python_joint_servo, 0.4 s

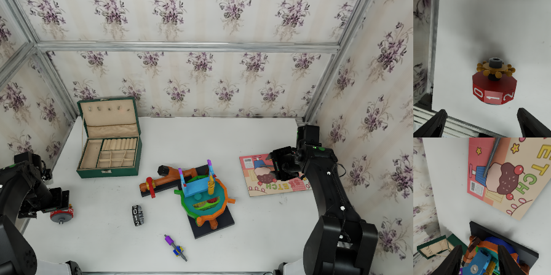R joints -11 87 71 -49 -23 65, 358 -300 166, 47 32 -82, -80 -25 -55, 41. L joints 26 83 60 -62 -8 9, 220 438 96, 2 17 -99, 31 -94 -15, 84. Camera -113 -62 867, 65 -1 -76, 0 -100 2
right.servo_j([-0.188, 1.513, 1.234, -0.850, -0.395, 1.138])
right.gripper.move(0.041)
left.servo_j([0.452, 1.450, 1.044, -1.076, -0.145, 0.151])
left.gripper.move(0.084)

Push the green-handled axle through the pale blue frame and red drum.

right.servo_j([-0.260, 1.787, 1.507, -1.003, -0.261, 1.197])
right.gripper.move(0.042)
left.servo_j([0.651, 1.389, 1.058, -1.110, 0.139, 0.355])
left.gripper.move(0.089)
